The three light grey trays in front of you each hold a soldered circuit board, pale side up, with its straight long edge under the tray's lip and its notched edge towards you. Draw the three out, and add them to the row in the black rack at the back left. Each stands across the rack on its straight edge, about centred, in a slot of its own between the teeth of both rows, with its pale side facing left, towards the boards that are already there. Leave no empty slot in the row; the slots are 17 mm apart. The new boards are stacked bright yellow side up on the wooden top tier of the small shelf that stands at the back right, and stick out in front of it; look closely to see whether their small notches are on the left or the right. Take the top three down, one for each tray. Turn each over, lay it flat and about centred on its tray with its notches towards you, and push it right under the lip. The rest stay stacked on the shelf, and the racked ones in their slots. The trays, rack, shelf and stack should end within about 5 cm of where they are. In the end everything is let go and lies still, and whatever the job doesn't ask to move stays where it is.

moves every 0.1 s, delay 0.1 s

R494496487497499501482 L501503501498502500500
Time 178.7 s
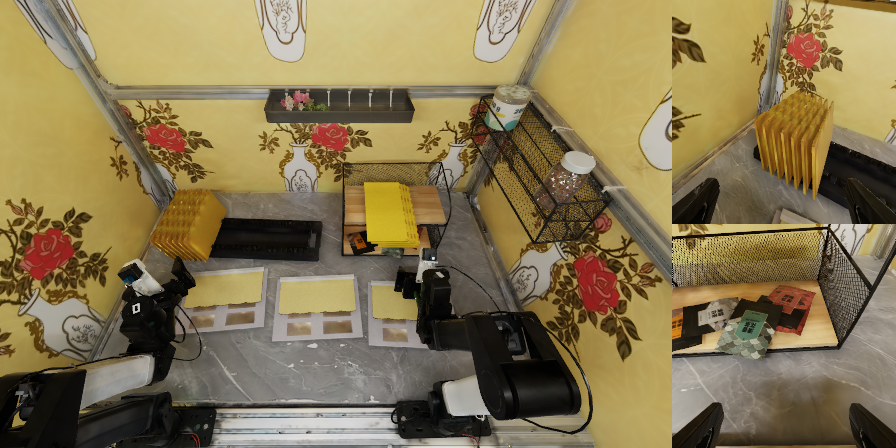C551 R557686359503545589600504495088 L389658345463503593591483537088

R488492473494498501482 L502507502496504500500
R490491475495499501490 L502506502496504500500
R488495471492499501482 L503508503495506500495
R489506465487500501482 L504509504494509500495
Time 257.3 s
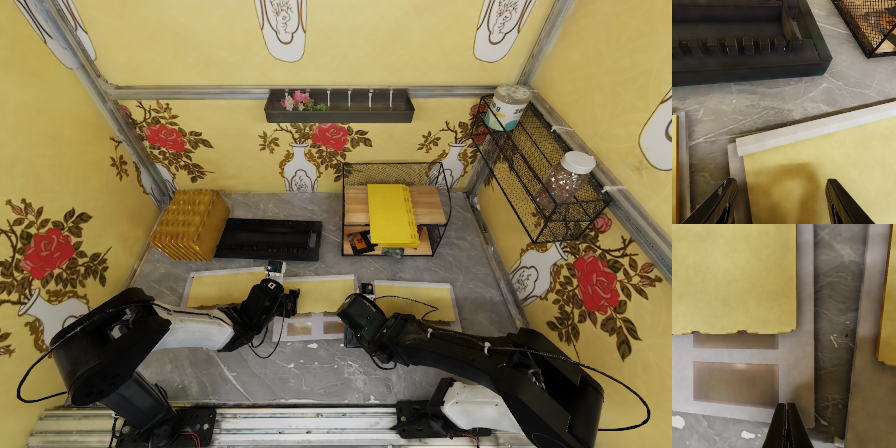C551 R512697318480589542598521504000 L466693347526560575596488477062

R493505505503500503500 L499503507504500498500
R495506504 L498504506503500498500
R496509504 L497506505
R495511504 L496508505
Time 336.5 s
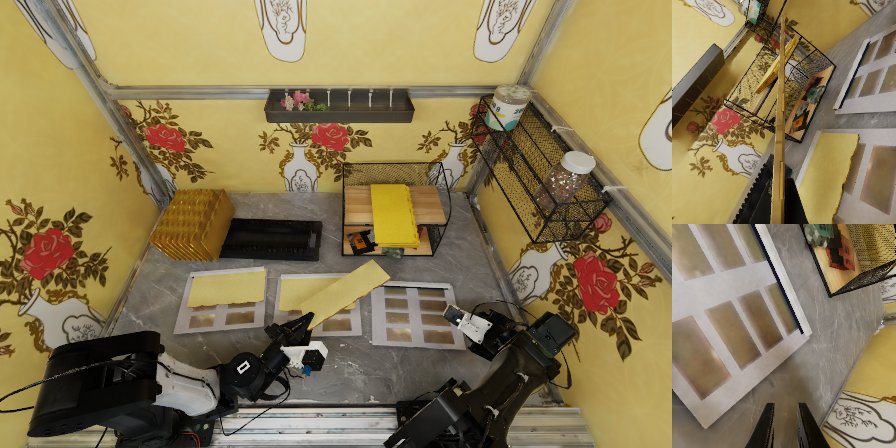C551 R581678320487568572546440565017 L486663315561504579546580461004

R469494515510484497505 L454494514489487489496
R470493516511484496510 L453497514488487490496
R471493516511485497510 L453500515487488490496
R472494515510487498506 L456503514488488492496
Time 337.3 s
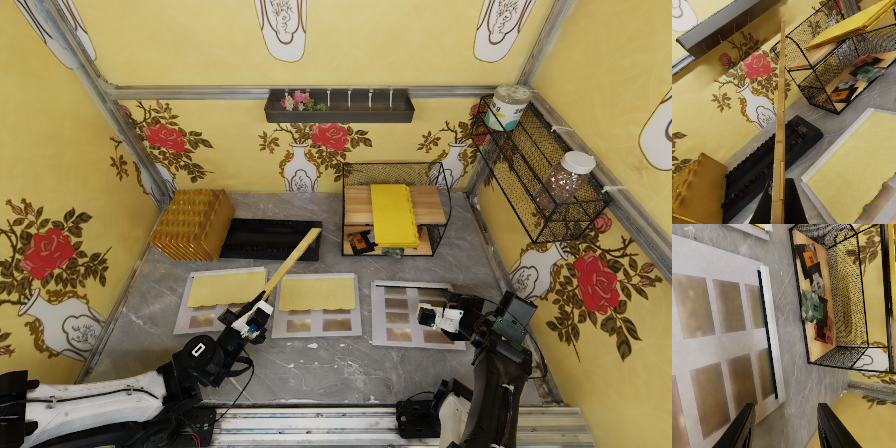C551 R564673330469557576515424563043 L459656325540506592575555464004

R492499505504497500500 L466513519485493493496
R497501502 L469511519486493493496
R498502500 L472506521487494491496
R497502500 L475501524488494489496
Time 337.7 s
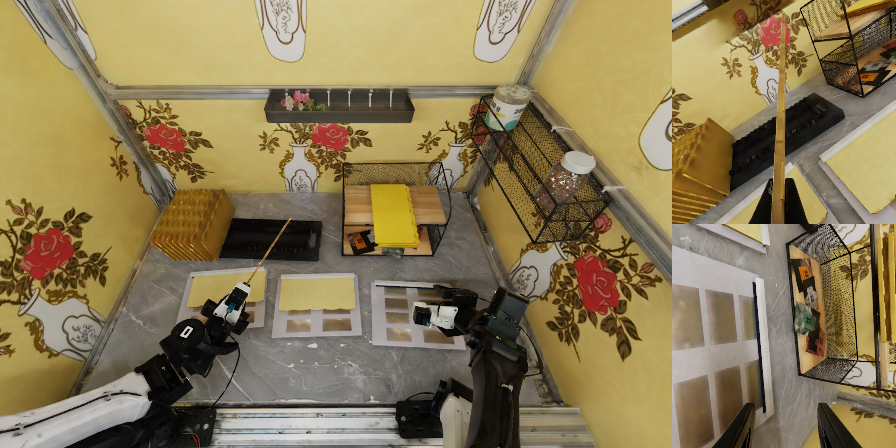C551 R561672332467555577511421561043 L446660332530515594583545467004

R497502500 L476497524489494488496
R497503499 L478497526490494488496
R498503499 L479498528490495488496
L479498528490494488496
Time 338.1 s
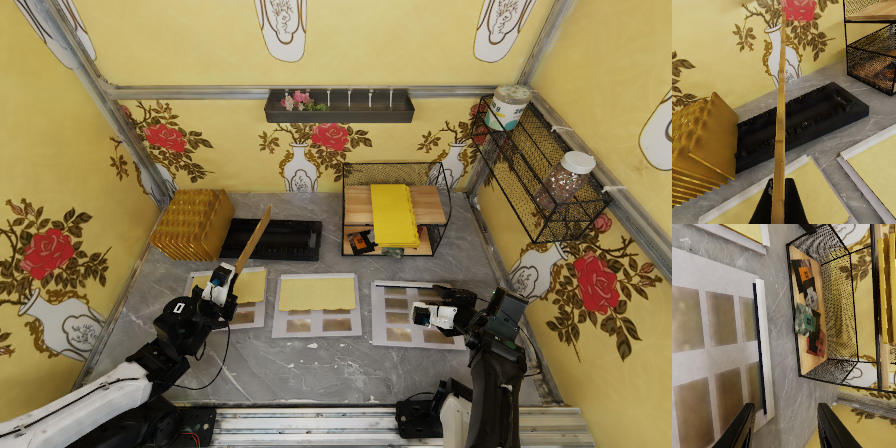C551 R561672332466554577512421561043 L436661341522524595591531471004

L478496529491494487496
L478494530492494487496
L477494530492493488496
L477495530492493488496
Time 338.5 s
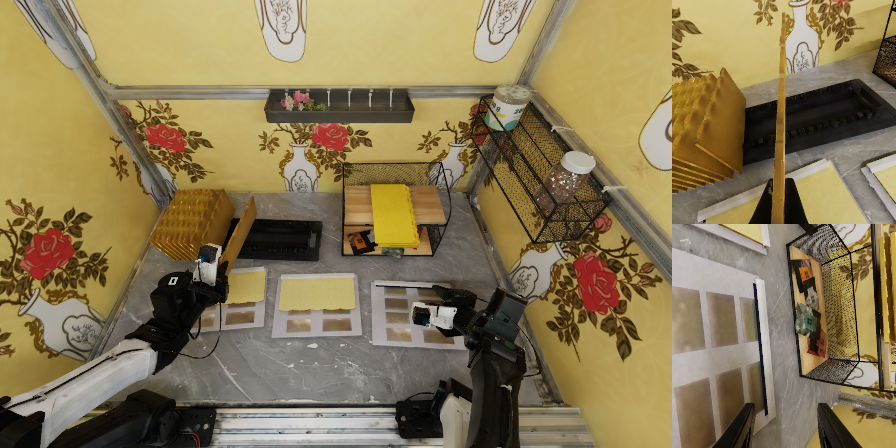C551 R561672332466554577512422561043 L427662351516532593596517478004

L478494529492493488496
L478495527492493489496
L485494519494495492496
L487497514495496493496
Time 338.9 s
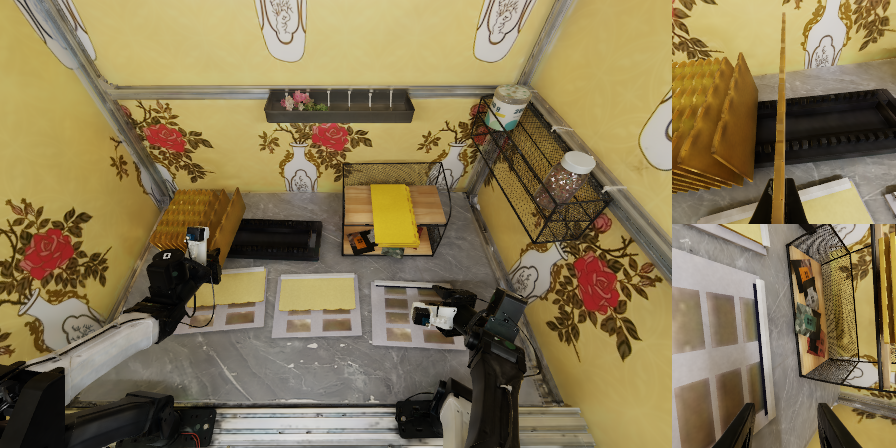C551 R561672332466554577512421561043 L420662361511539591599504486004

L488499511496497494496
L487500511496496495496
L489499510497496496496
L491495509498497497496
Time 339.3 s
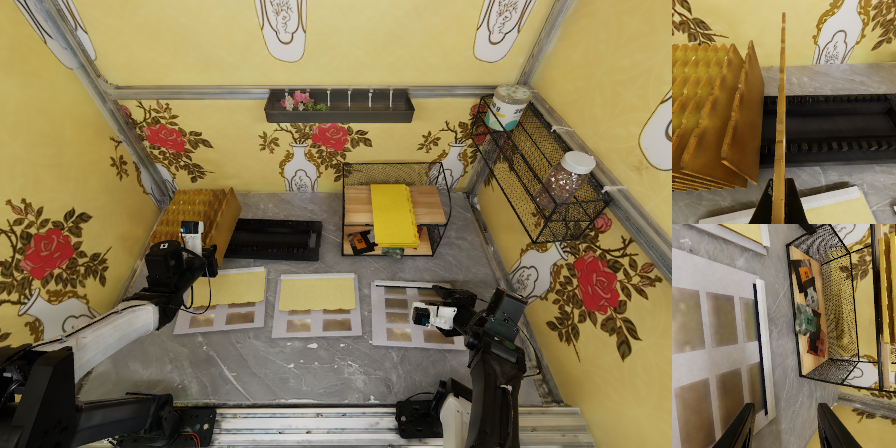C551 R561672332466554577512421561043 L416665364510544589599497490004

L492494509499497497496
L491494508499497498496
L492494508499497498496
L491495508499497498496
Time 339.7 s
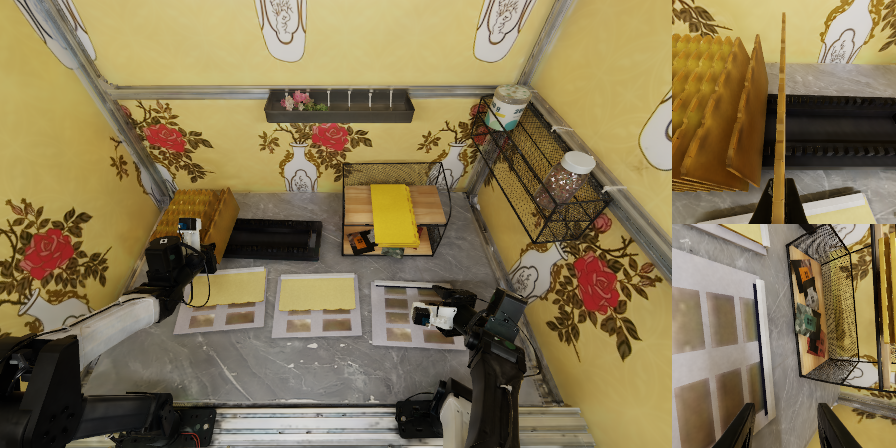C551 R561672332466554577512421561043 L414666367509546588600493493004

L492493506
L494492504
L496491502
L497491503
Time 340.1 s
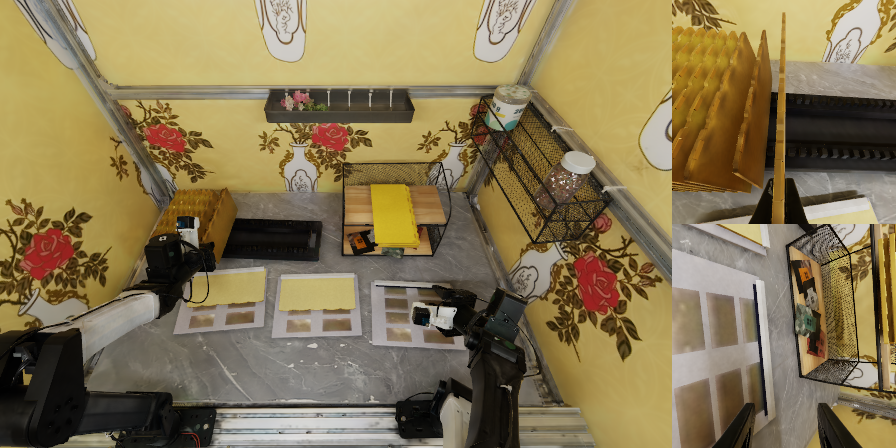C551 R561672332466554577512421561043 L413667368509548587599491495004

L497490503
L497491502
L498494501
L499496499
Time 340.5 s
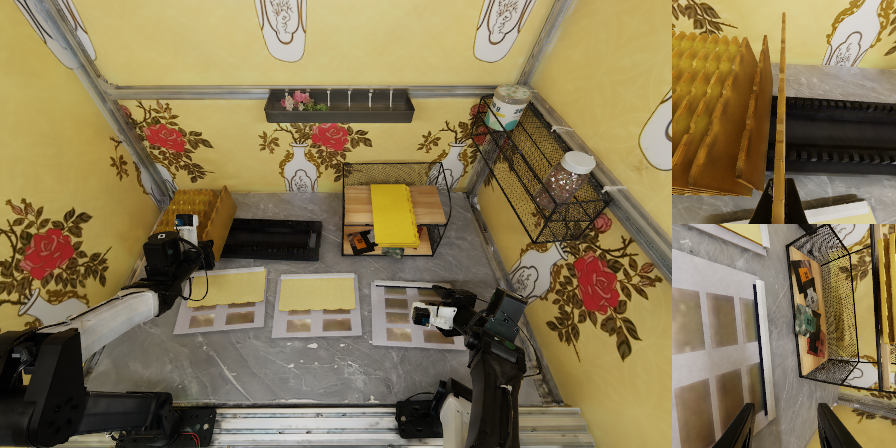C551 R561672332466554577512421561043 L412665368508547588599491495004

L500496499
L500496500
L500495500
L500496501
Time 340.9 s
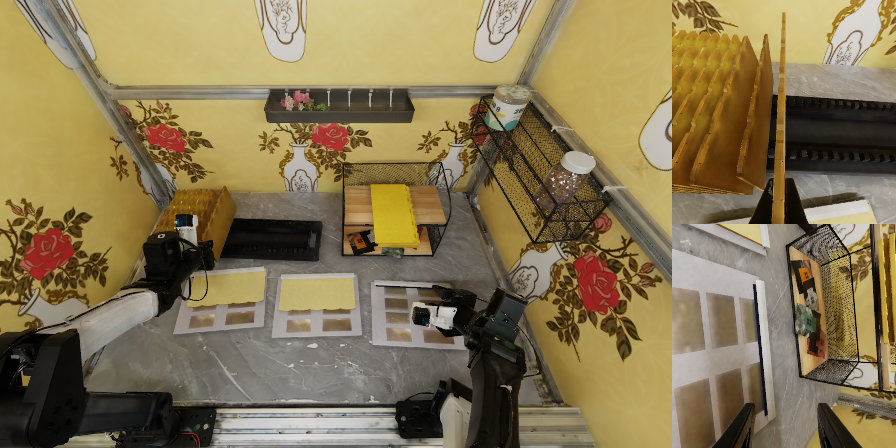C551 R561672332466554577512421561043 L412665368508548588599491495004

L499497501
hold
hold
hold
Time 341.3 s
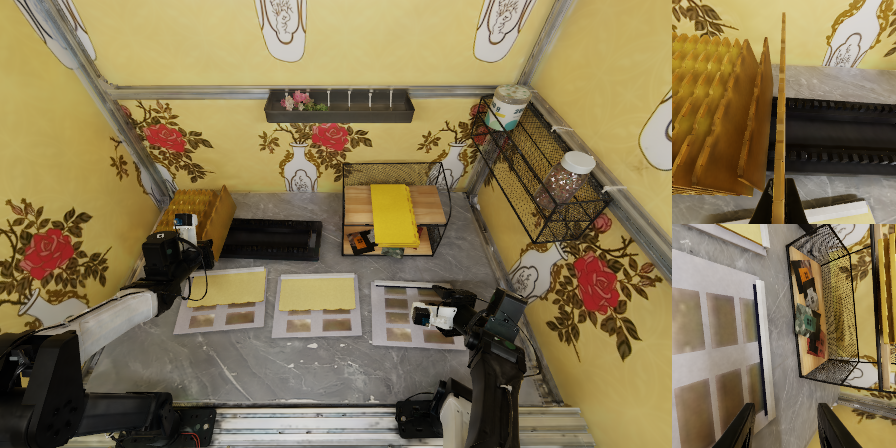C551 R561672332466554577512421561043 L412664368508547588599491495004

L499507499499501501496
L498514497
L498520497
L499525496
L500530496497501500496
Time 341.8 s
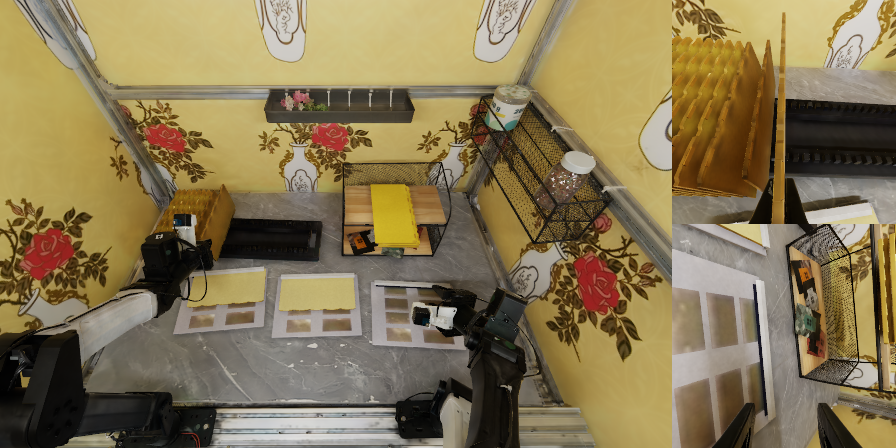C551 R561672332466554577512421561043 L411665368508546589600492495004

L500529496497501499496
L500525498
L501524498
L500520501
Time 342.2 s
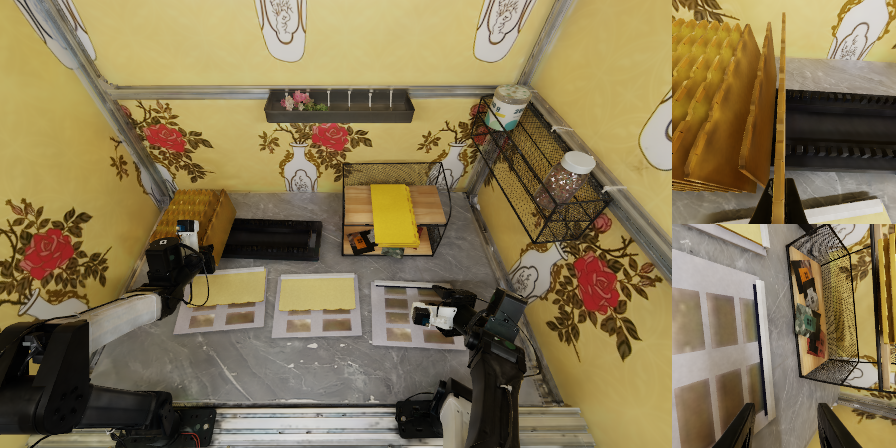C551 R561672332466554577512421561043 L411670368508547588600492496004

L498517503
L496513505
L496510507
L496508510
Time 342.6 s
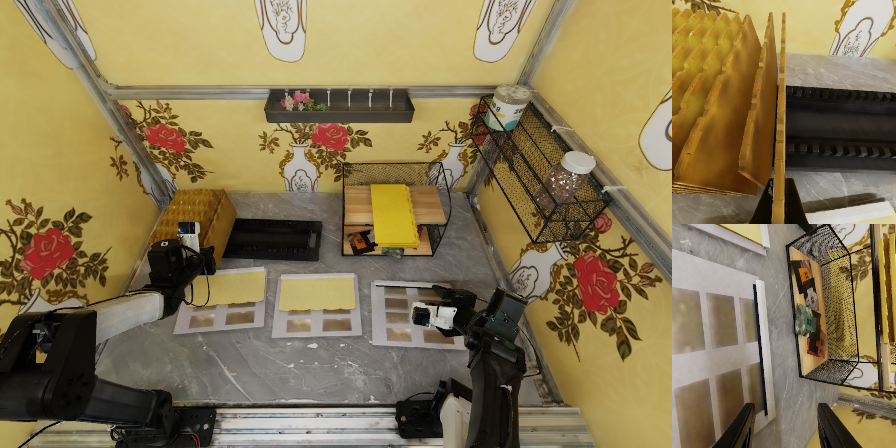C551 R561672332466554577512421561043 L410673369508548588600491495004

L494507511
L494507511
L494506510
L494506508
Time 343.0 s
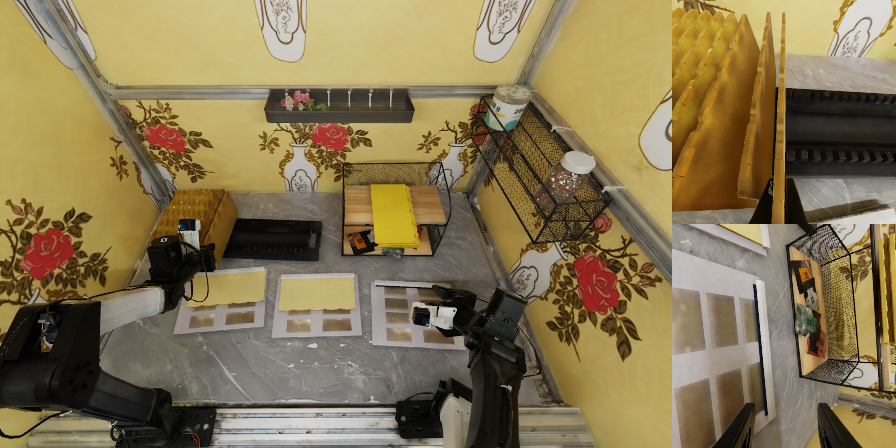C551 R561672332466554577512421561043 L410674372511548587599490493004

L497506507
L500507506
L502507506501498501496
L502507505
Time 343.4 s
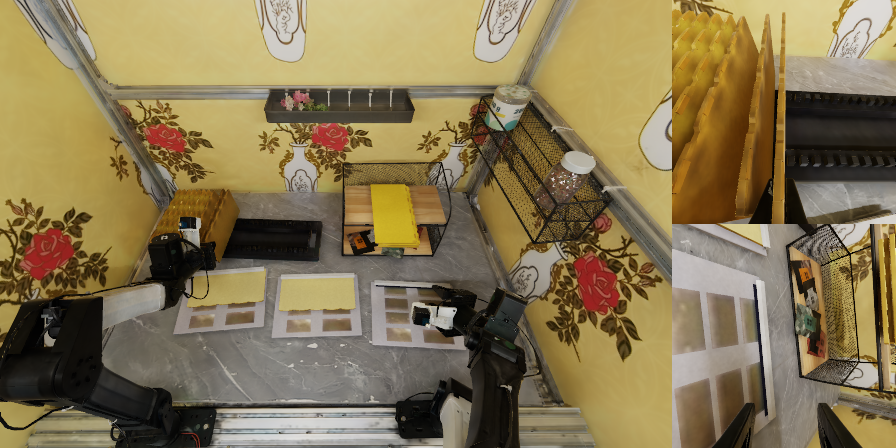C551 R561672332466554577512421561043 L410674373511548587599490493004

L500507504501497501496
L500506503
L499506502
L499507502
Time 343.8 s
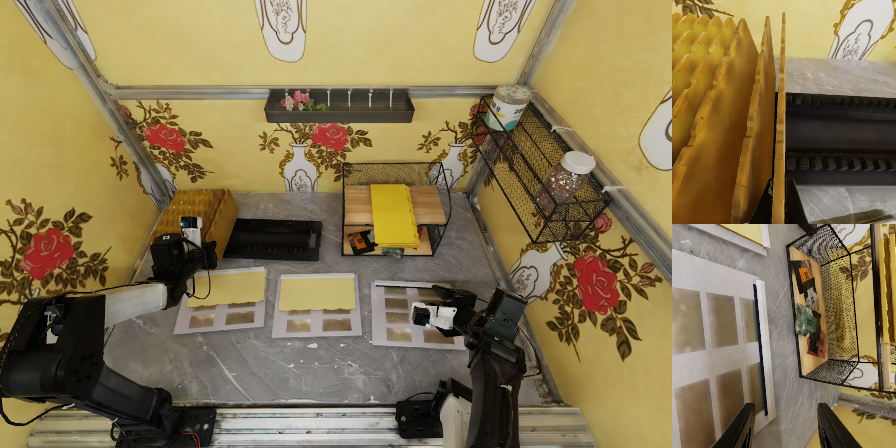C551 R561672332466554577512421561043 L410674374510547588599491493004

L499507502
L499506501
L499505500
L499504499
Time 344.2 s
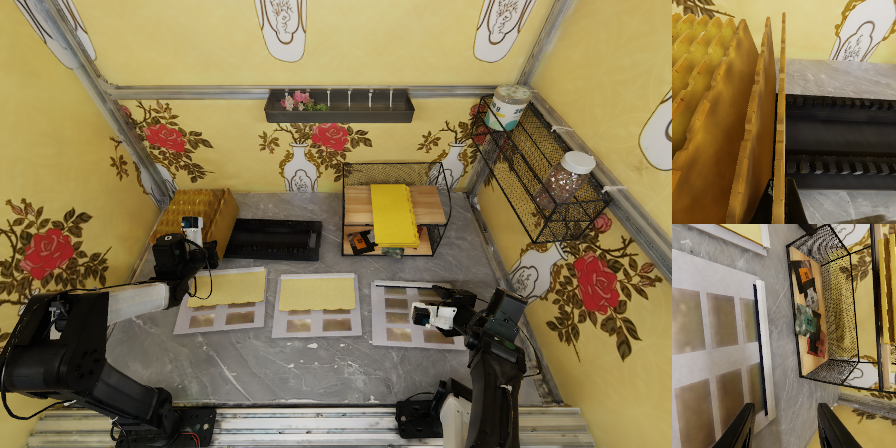C551 R561672332466554577512421561043 L410674375509546588599491494004

L499504498
L499504498
L499504498
L499503498
L499504498
L500503498
L500503498
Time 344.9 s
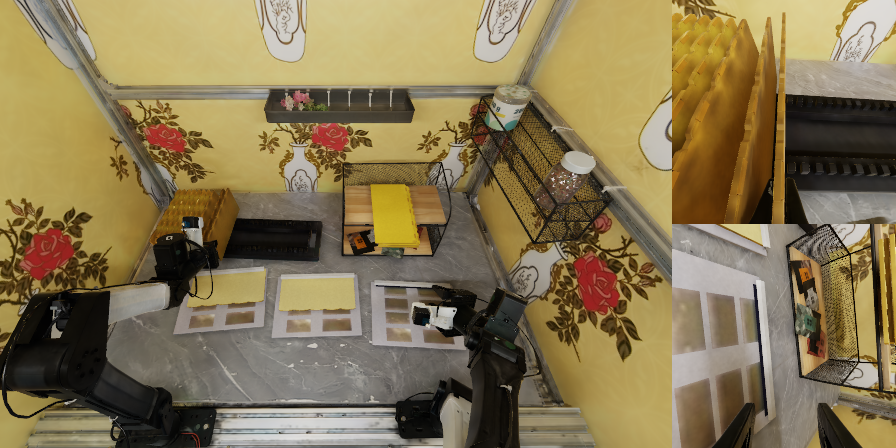C551 R561672332466554577512421561043 L410675375509546588599491495004

L500503498
L500503498
L500503498
L500503498
L500503498
L500503498
L500503498
L500503498
L500503499
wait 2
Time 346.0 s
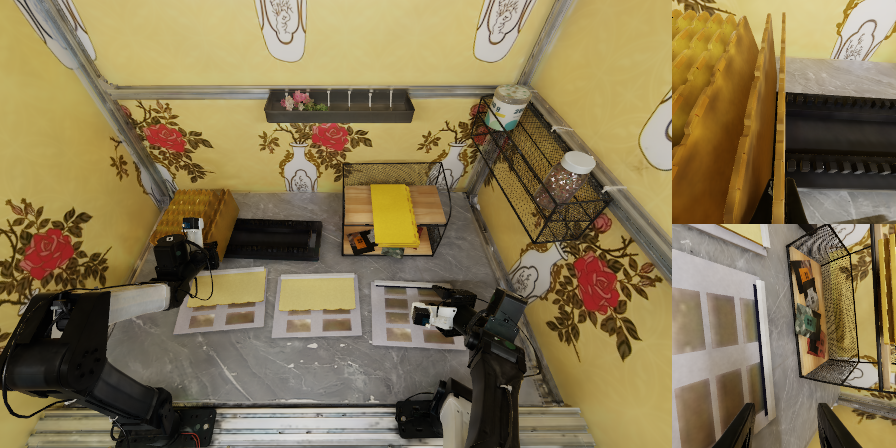C551 R561672332466554577512421561043 L410675375509546588599491495004

hold
L500502500499500499496
L500503500499500497496
L499503501500500495496
L499503501500500494496
L499503501500500494514
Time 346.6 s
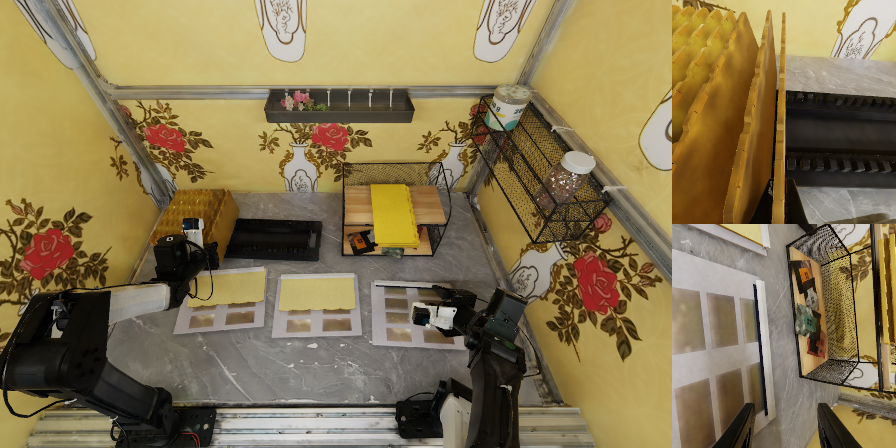C551 R561672332466554577512421561043 L410676375509547588599490495004

L500502501500500496511
L501502501500500496508
L503498501502501497500
L503496502502501497500
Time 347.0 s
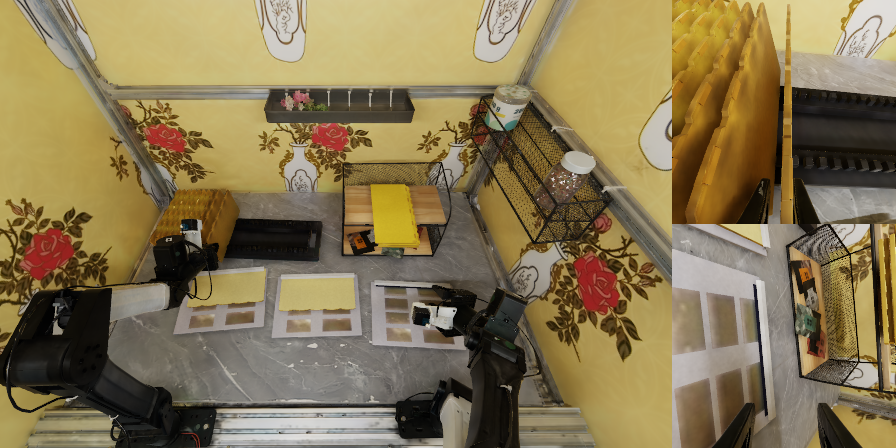C551 R561672332466554577512421561043 L409677374509548587599488496015

L502496502502501498500
L500488490502501498500
L499482478
L498475467
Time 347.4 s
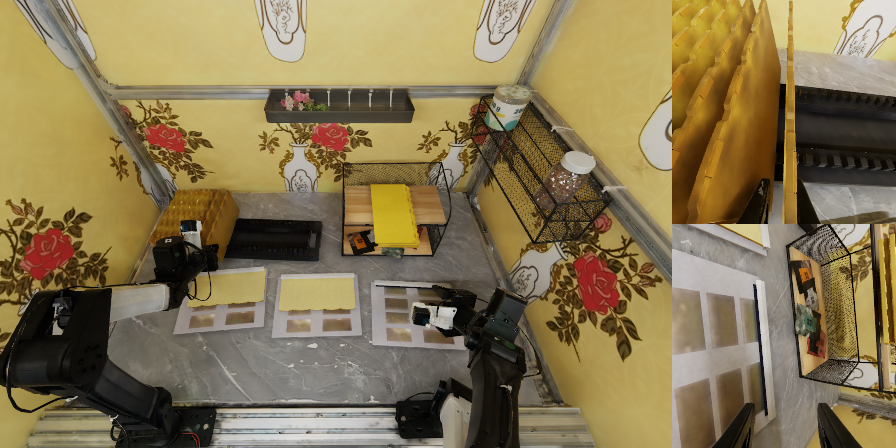C551 R561672332466554577512421561043 L409678373510549587599486497015

L498469464503502500500
L509471469505504504500
L520478472506507508500
L533485482508510514500
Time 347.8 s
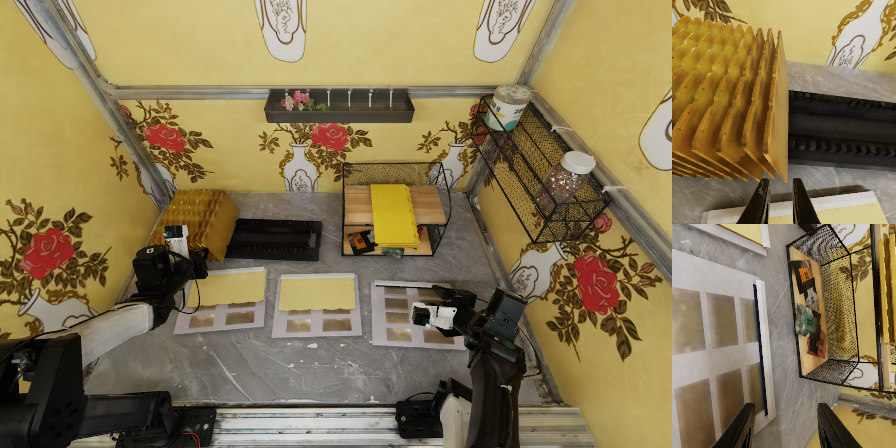C551 R561672332466554577512421561043 L408668363510543590599486496015

L541485490510511518500
L528487498509507515500
L526480501513506515500
L528475502516506517500
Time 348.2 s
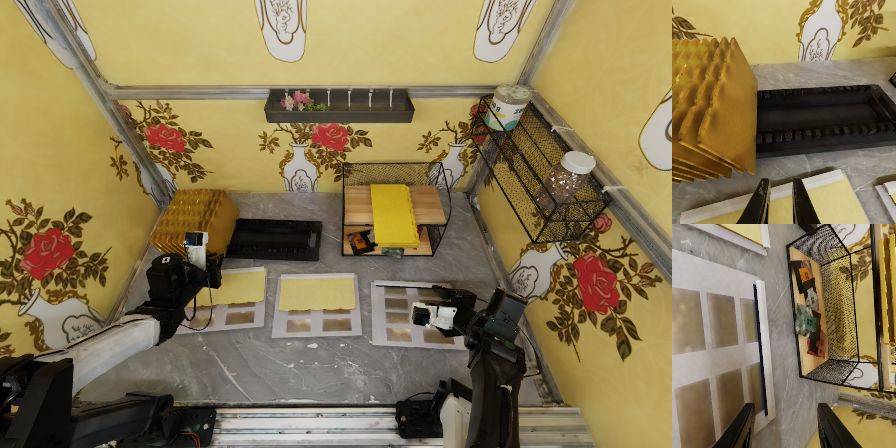C551 R561672332466554577512421561043 L421667359516540590599498483015

L524478501514505514500
L528477502515506515500
L528476503516506516500
L524481502513505514500
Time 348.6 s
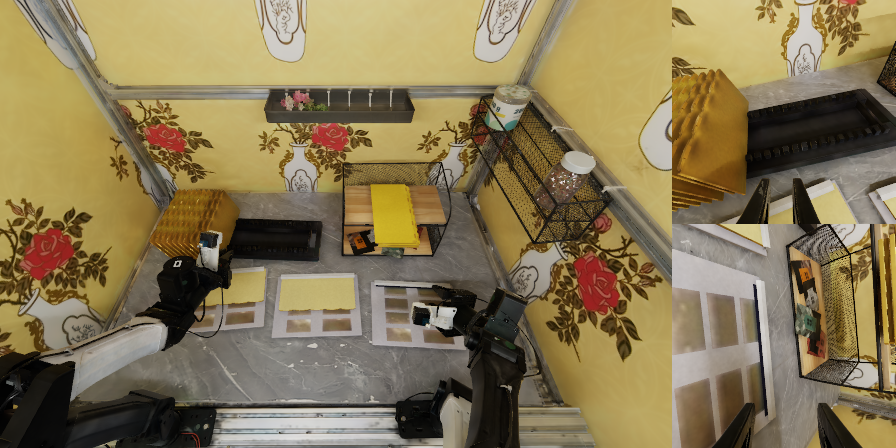C551 R561672332466554577512421561043 L430662359519531593596513476015

L528480501514506515504
L530477502516507516500
L526480502514506513500
L529478502515506514500
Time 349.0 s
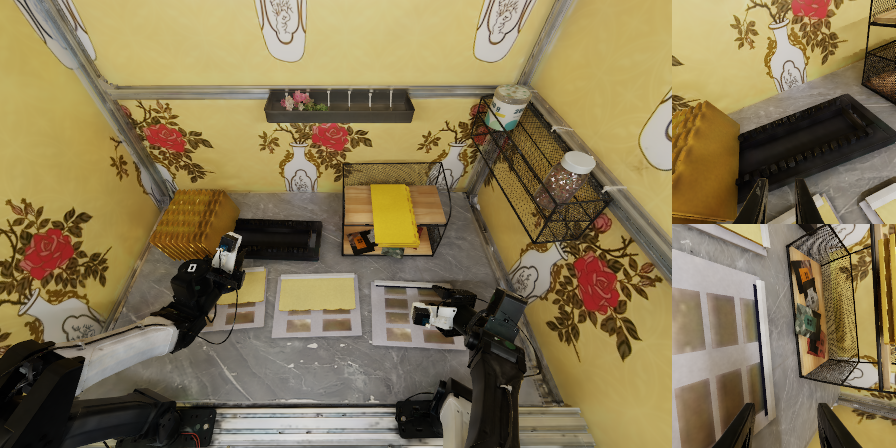C551 R561672332466554577512421561043 L439660358524525594591529469018

L532473503517507515500
L528475503515506512500
L531472505517507513500
L534469506518507514500
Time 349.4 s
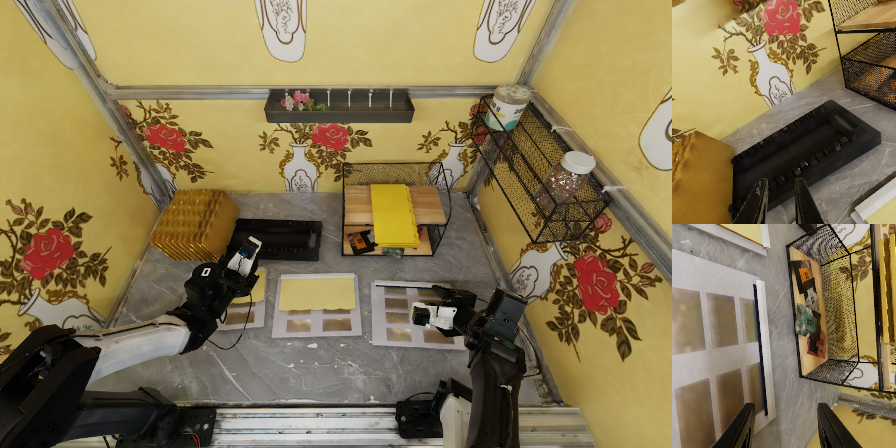C551 R561672332466554577512421561043 L448659358529519594583543465018

L530473504516506511500
L534472504517507512500
L535472504518507514500
L531475504515506511500
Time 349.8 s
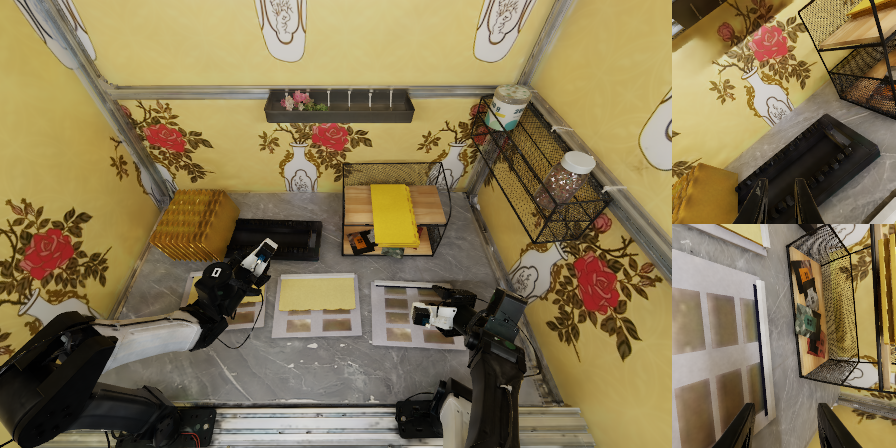C551 R561672332466554577512421561043 L457656359535513593574557464018

L534474503516507512500
L537475503517508513500
L532478503514507511500
L535479502515508512500
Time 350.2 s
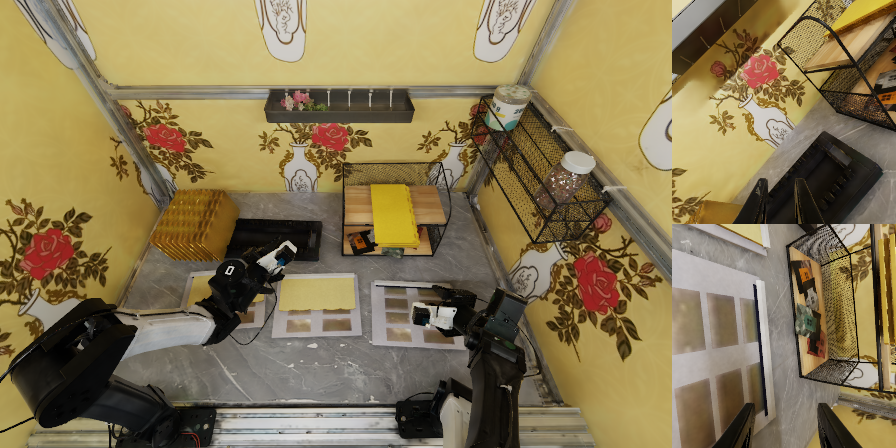C551 R561672332466554577512421561043 L467653360541507591563570466018

L538478502517509514500
L534480501514508511500
L539481501515509512500
L541480501516510513500
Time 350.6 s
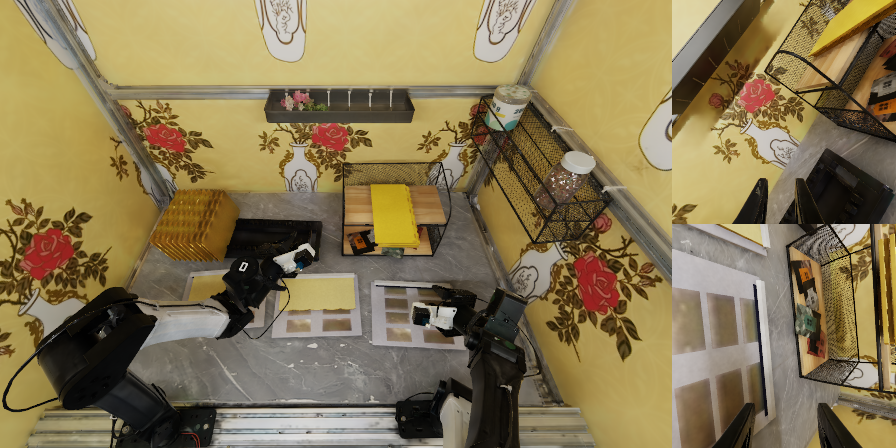C551 R561672332466554577512421561043 L476651362547503588551581470018

L536482501514509511500
L539484500515510512500
L542484500516511514500
L536485500513509511500
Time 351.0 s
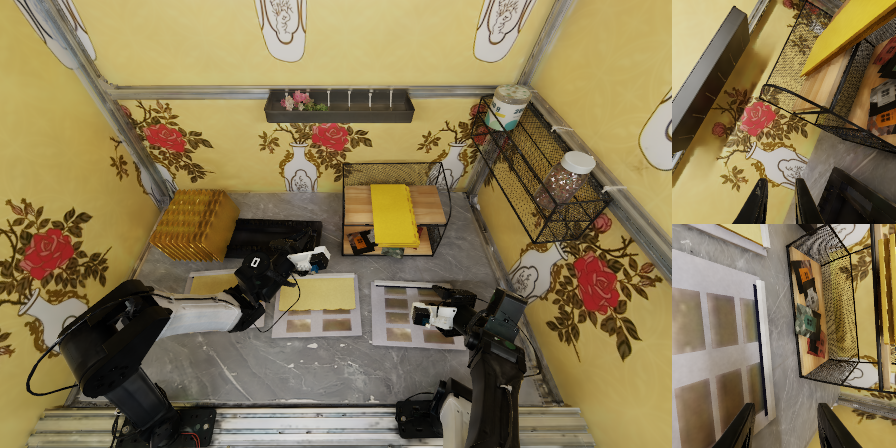C551 R561672332466554577512421561043 L486649363554500584538589476018

L540485499514510512500
L543487498515511515500
L537490499512509512500
L537494498511510514500
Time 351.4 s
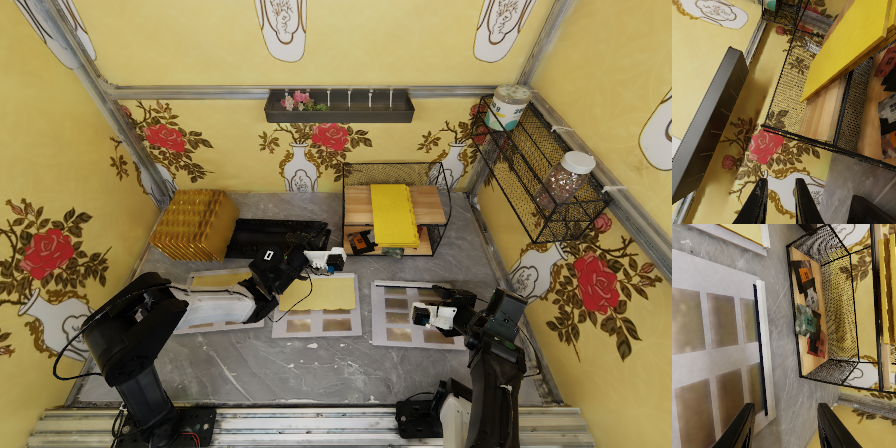C551 R561672332466554577512421561043 L496646365561496579526595485018

L535496497510509514500
L536495499510509514500
L529497497508507510500
L525499496506507509500
